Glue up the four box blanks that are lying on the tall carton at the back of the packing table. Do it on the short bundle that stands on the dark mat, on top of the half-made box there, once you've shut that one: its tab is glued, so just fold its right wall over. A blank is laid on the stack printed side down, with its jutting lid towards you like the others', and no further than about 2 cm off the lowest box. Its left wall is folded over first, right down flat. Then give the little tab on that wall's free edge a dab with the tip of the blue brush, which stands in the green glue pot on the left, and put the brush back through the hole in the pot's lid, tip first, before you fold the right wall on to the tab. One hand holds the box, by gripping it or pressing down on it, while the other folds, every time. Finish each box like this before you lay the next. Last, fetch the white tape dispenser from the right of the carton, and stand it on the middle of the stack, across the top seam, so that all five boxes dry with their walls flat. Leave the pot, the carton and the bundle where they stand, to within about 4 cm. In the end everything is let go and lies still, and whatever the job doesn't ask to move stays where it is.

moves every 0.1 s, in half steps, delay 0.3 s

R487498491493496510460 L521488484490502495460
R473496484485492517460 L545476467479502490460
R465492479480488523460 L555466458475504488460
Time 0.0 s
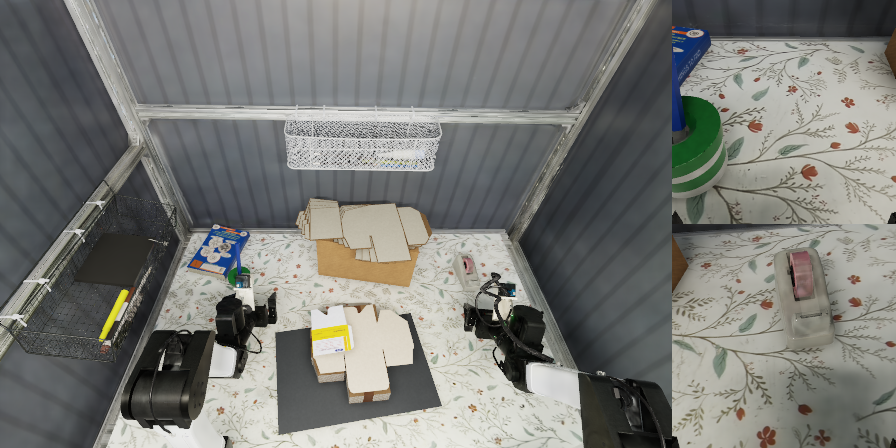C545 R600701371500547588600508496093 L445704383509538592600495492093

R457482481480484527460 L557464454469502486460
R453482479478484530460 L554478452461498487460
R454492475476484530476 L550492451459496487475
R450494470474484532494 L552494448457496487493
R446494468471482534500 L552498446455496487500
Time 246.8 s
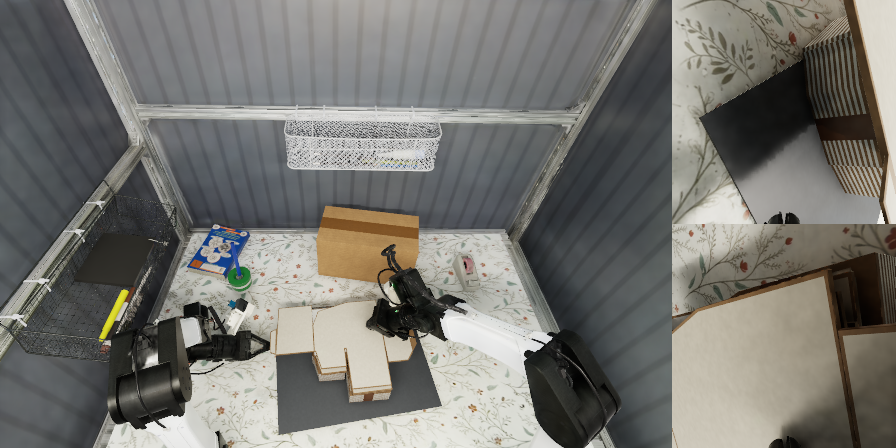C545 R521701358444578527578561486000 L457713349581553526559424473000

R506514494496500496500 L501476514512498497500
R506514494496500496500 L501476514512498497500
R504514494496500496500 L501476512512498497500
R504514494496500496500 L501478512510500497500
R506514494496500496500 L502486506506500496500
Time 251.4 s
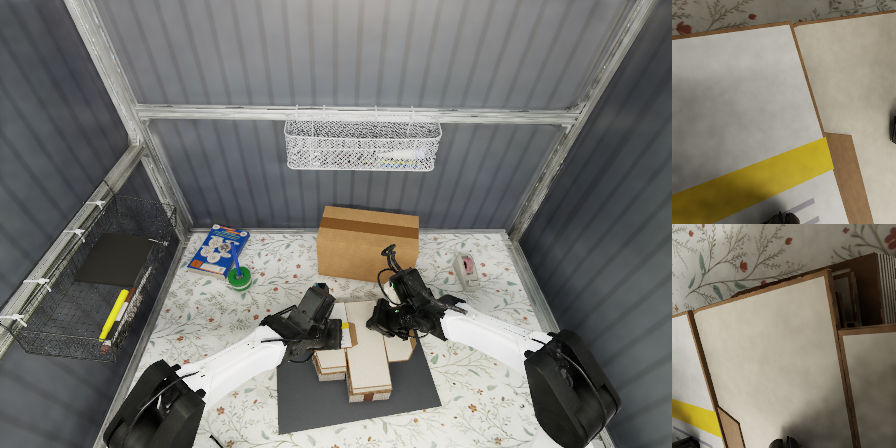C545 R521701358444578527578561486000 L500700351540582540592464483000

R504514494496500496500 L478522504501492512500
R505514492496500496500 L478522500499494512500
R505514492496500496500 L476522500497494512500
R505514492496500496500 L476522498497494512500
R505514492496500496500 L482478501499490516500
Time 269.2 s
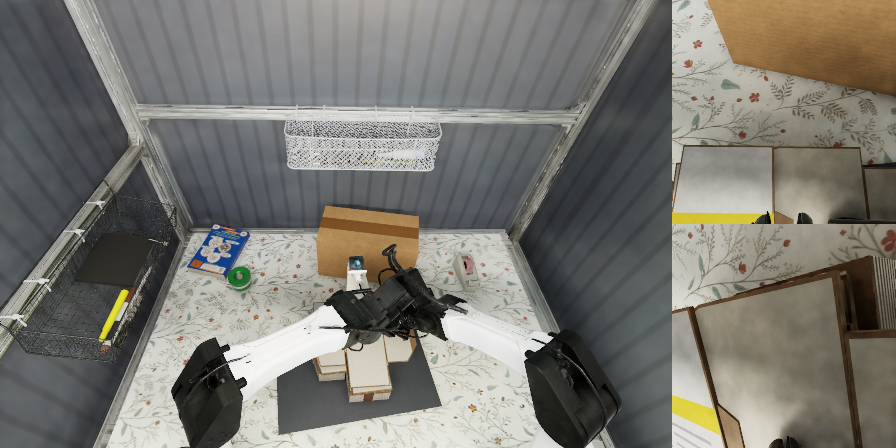C545 R521701358444578527578561486000 L509672361495568573600498508011

R503514492496498496500 L447490534504506498490
R503514492496498496500 L451484535506510496490
R503514492496498496500 L449474538508510495490
R503514492496498496500 L433470543510510495490
R503514492496498496500 L449468534510508495490
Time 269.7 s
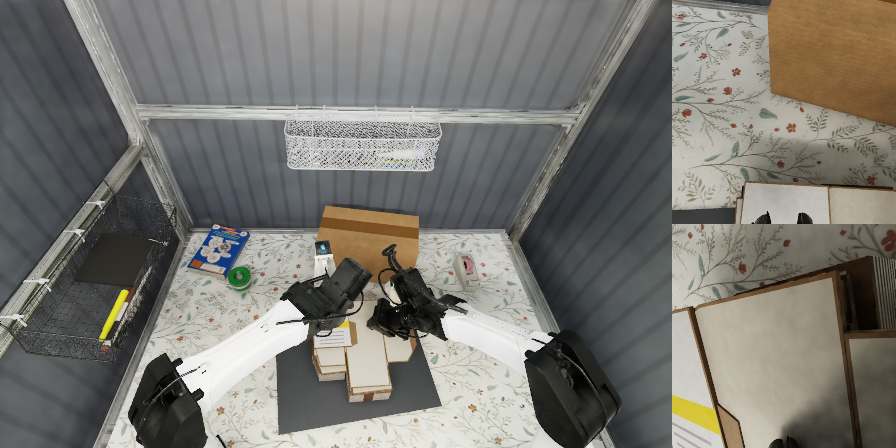C545 R521701358444578527578561486000 L494669368494567574599497511011

R503514492496498496500 L453470535512510497490
R503514492496498496500 L453472537512512497490
R503514492496498496500 L439474544512512497490
R503514492496498496500 L449470536512510497490
R503514492496498496500 L455464537514510497490
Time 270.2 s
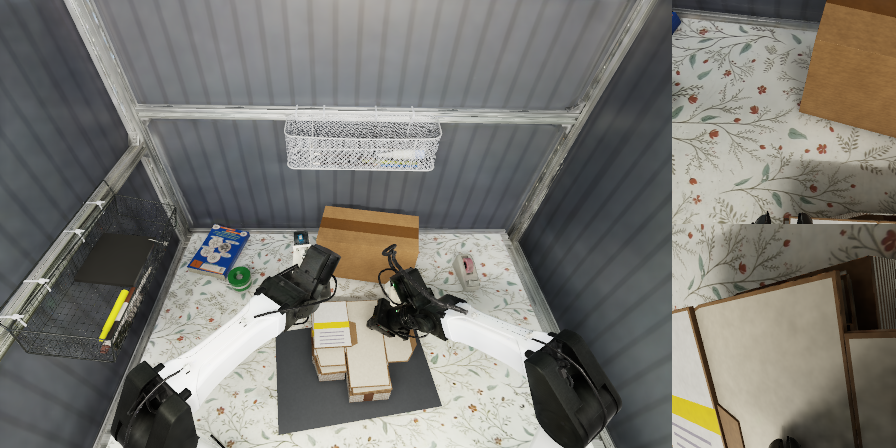C545 R521701358444578527578561486000 L480669375493566575599498511011

R503514492496498496500 L453464539514512497490
R503512492496498496500 L441466544514512497490
R503514492496498496500 L449470536514510497490
R503514492496498496500 L455470537514512497490
R503514492496498496500 L455470539514512499490
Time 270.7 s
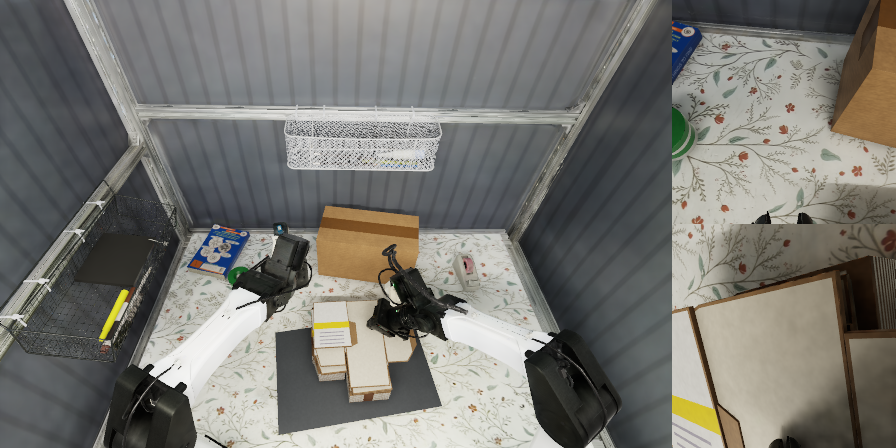C545 R521701358444578527578561486000 L466669383492566575599499512011

R503514492496498496500 L442472548514512499490
R503514492496498496500 L453474543514510499490
R503514492496498496500 L456474547514512499490
R503514492496498496500 L456468551516514499490
R503514492496498496500 L444462558518512501490
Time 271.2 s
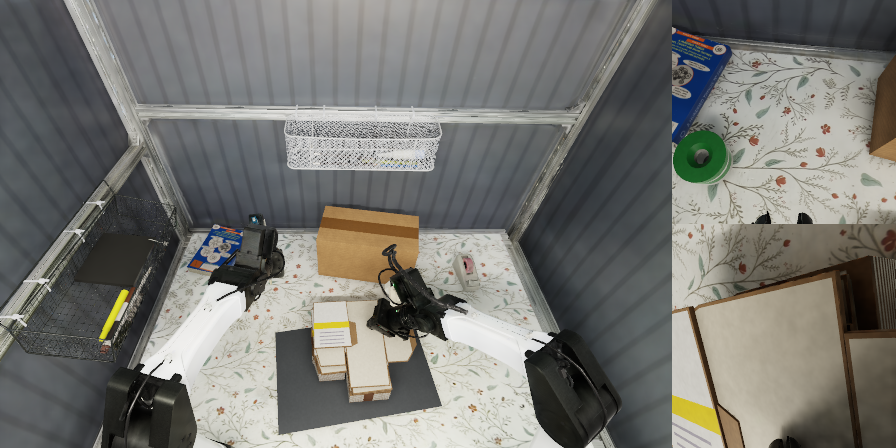C545 R521701358444578527578561486000 L452669389491565576599500512011

R503514492496498496500 L454456553520510501490
R503514492496498496500 L456458553520512501490
R503514492496498496500 L454464555520512501490
R503514492496498496500 L446466556520512501490
R503514492496498496500 L452466551520510501490
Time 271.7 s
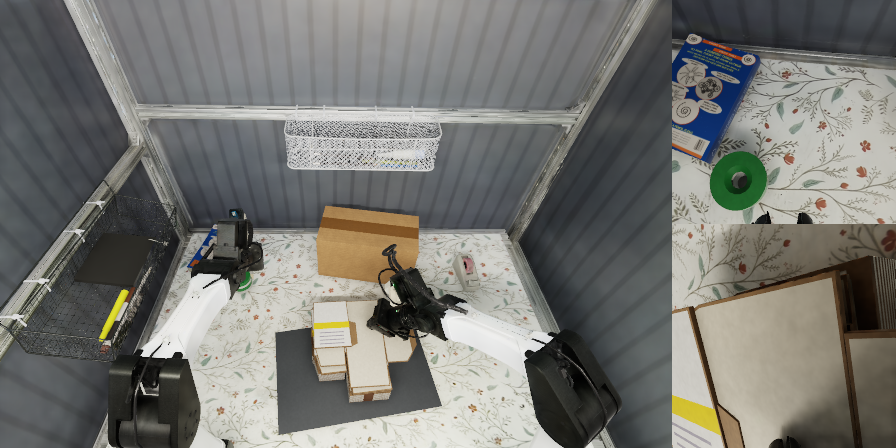C545 R521701358444578527578561486000 L441671396491565576599502511011

R503514492496498496500 L471472542520512501490
R503514492496498496500 L485474539520512501490
R503514492496498496500 L487476535520510499490
R503514492496498496500 L488480531518508499490
R503514492496498496500 L488480527516508499490
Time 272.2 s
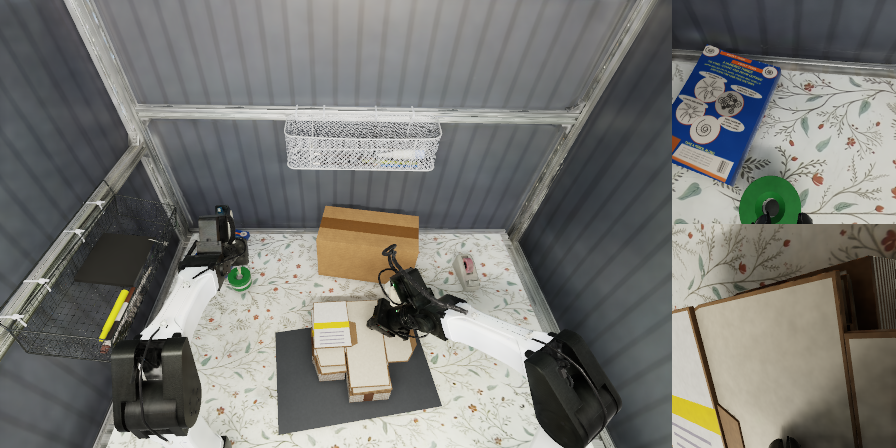C545 R521701358444578527578561486000 L431674402491564577599502510011

R503514492496498496500 L490482525516508501490
R503514492496498496500 L490484523514508501490
R503514492496498496500 L490484521514506501490
R503514492496498496500 L491486519514506499490
R503514492496498496500 L493484518514506499490
